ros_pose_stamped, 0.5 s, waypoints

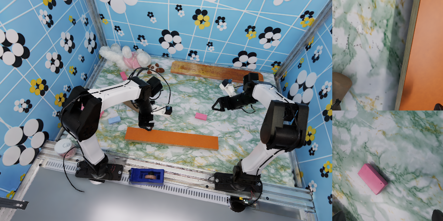R 341 -236 98, 20 52 -83, 46 -80 -39, 89. L 237 108 83, -7 -15 -99, -99 -9 8, 89. Camera -193 13 851, 54 2 -84, 8 -100 2
right_pose: {position: {x: 0.3406, y: -0.2360, z: 0.0980}, orientation: {x: -0.934, y: -0.204, z: -0.159, w: 0.246}}
right_gripper: {position: 0.0891}
left_pose: {position: {x: 0.2372, y: 0.1077, z: 0.0830}, orientation: {x: 0.738, y: -0.670, z: 0.025, w: 0.076}}
left_gripper: {position: 0.0889}

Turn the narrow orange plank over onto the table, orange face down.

right_pose: {position: {x: 0.3435, y: -0.2508, z: 0.1333}, orientation: {x: -0.937, y: -0.090, z: -0.175, w: 0.289}}
right_gripper: {position: 0.0894}
left_pose: {position: {x: 0.1962, y: 0.0443, z: 0.0946}, orientation: {x: 0.711, y: -0.703, z: 0.005, w: 0.017}}
left_gripper: {position: 0.0896}
